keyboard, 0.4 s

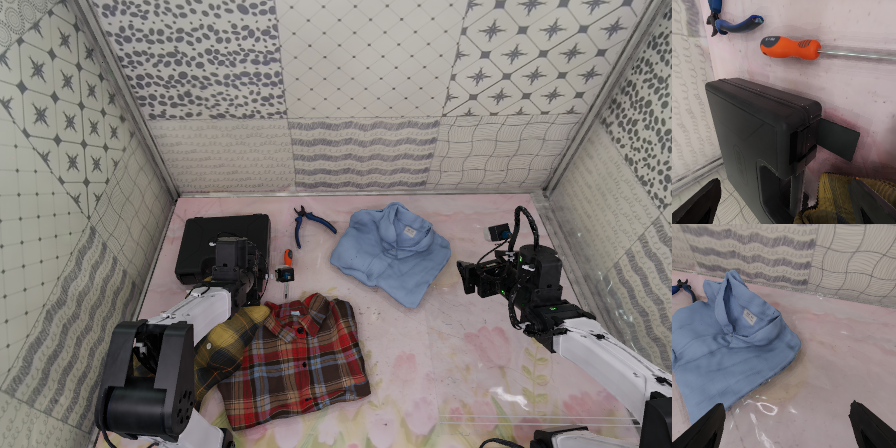R 309 724 491, -23 49 84, 96 0 27, 91. L -221 801 518, -4 72 69, 5 69 -72, 93. Camera 893, -1 77 64, 100 1 0

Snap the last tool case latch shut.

L> d2 f29 s8 i1
